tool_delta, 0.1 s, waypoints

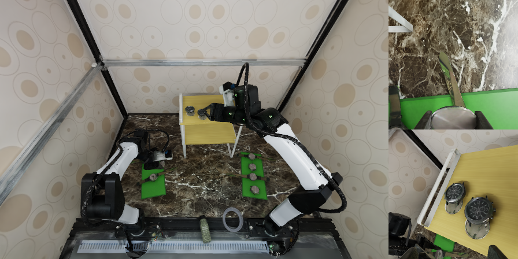R 71 462 482, -64 47 62, 76 50 41, 63. L -168 756 390, 46 88 9, 6 7 -100, 39. Camera 876, 1 77 64, 100 -1 0

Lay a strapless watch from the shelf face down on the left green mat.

R495517519485488479501 L452524510491474497497
